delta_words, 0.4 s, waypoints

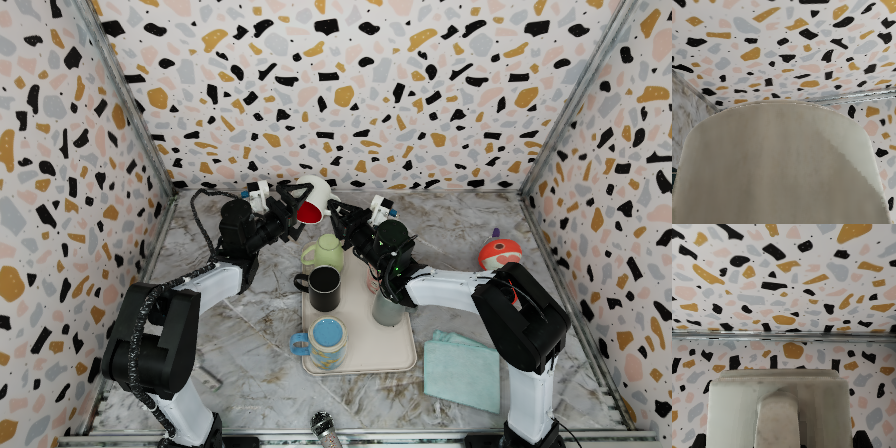R 0 623 573, -63 -10 77, -9 99 6, 14. L -59 618 581, 71 1 71, 10 -99 -8, 95. Camera 882, 1 77 64, 100 -1 0

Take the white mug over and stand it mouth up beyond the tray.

R right 0 tipaway 0 close 14 L right 4 up 2 near 1 tipaway 1
